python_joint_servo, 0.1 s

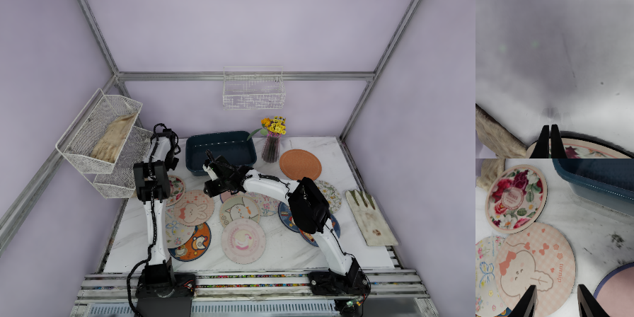R joints 51 131 107 -28 -9 21, 348 169 89, 25 56 -79, 59 -74 -33, 40. L joints 6 147 130 -69 -18 17, 502 409 22, 4 31 -95, -17 -93 -32, 0. Camera -131 58 877, 64 -1 -77, -2 -100 0
right.servo_j([0.885, 2.288, 1.862, -0.492, -0.163, 0.364])
right.gripper.move(0.040)
left.servo_j([0.097, 2.568, 2.265, -1.203, -0.311, 0.289])
left.gripper.move(0.000)

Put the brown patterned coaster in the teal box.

right.gripper.move(0.039)
left.servo_j([0.094, 2.564, 2.230, -1.169, -0.310, 0.290])
